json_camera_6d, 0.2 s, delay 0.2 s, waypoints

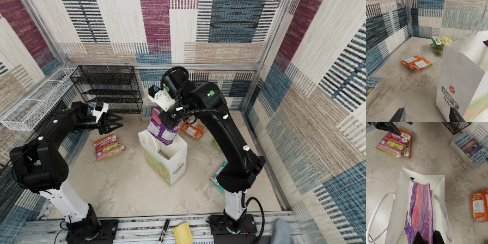R -69 -12 572, -50 20 84, 60 -63 50, 11. L -308 -2 724, 94 -6 34, 28 70 -66, 44. Camera 807, 1 -68 -73
{"right": {"position": [-0.069, -0.012, 0.572], "rotation": [-0.631, -0.753, -0.188, 0.598, -0.626, 0.501], "gripper": 0.011}, "left": {"position": [-0.308, -0.002, 0.724], "rotation": [0.200, -0.714, -0.671, 0.279, 0.698, -0.659], "gripper": 0.044}}

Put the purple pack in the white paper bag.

{"right": {"position": [-0.081, 0.031, 0.634], "rotation": [-0.691, -0.722, 0.029, 0.652, -0.607, 0.454], "gripper": 0.009}, "left": {"position": [-0.307, -0.002, 0.724], "rotation": [0.198, -0.710, -0.676, 0.278, 0.702, -0.656], "gripper": 0.045}}
